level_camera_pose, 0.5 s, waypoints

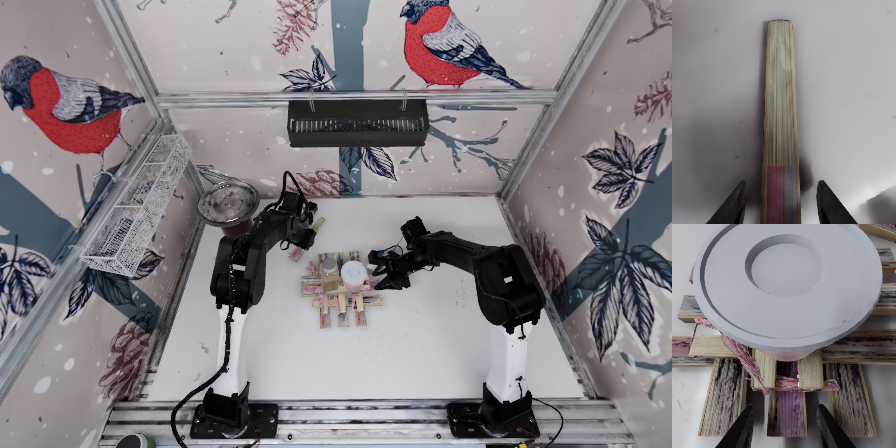R 114 849 474, -71 71 -7, -6 3 100, 46. L -118 874 649, 20 90 39, 88 1 -47, 50. Camera 895, -1 77 63, 100 1 0
R529712369429571493494503600046 L471719412520590539588501453050

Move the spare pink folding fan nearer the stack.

R529712368429571493494504600045 L471720412520590538589500454026
